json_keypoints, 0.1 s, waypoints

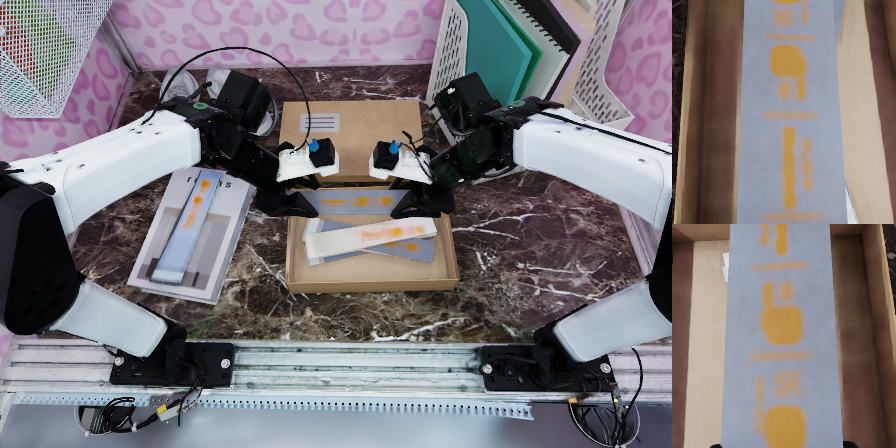R 246 -72 134, -1 64 -77, 100 -1 -2, 44. L 248 73 144, -1 -65 -76, -100 1 0, 54. Camera -119 1 713, 49 5 -87, 2 -100 -4
{"right": {"points": [246.7, -147.9, 226.9, 213.8, -71.2, 134.8, 278.0, -71.9, 133.7]}, "left": {"points": [249.0, 150.4, 235.2, 211.1, 73.4, 143.5, 285.4, 72.3, 143.8]}}

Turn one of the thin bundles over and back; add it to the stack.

{"right": {"points": [246.5, -147.5, 228.1, 224.6, -70.6, 135.8, 269.4, -71.1, 135.6]}, "left": {"points": [251.8, 146.7, 229.7, 212.1, 70.9, 138.0, 285.3, 69.2, 136.9]}}
